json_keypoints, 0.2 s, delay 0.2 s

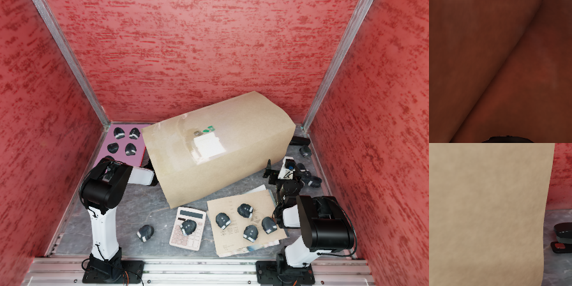R 375 -333 142, 99 -13 -5, -13 -99 -2, 91. L 476 95 45, 70 -53 -48, -60 -80 0, 54. Camera -122 -45 878, 64 -1 -77, 0 -100 1
{"right": {"points": [256.1, -317.4, 147.6, 382.2, -277.7, 143.3, 367.9, -387.7, 140.8]}, "left": {"points": [392.4, 158.7, 101.7, 454.1, 65.4, 44.6, 498.9, 124.5, 44.5]}}

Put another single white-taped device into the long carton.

{"right": {"points": [256.1, -317.4, 147.6, 382.2, -277.7, 143.4, 367.9, -387.7, 140.9]}, "left": {"points": [402.3, 142.1, 91.9, 472.3, 65.5, 29.3, 493.5, 92.9, 29.0]}}
